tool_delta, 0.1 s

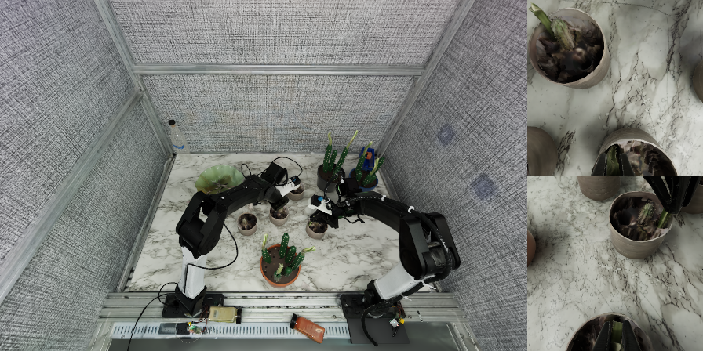R 205 785 429, -72 69 9, 15 3 99, 9. L 84 781 508, 44 85 29, 50 4 -87, 10. Camera 876, 0 77 64, 100 -1 0

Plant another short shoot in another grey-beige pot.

R497499503501499501497 L497501504500499500496
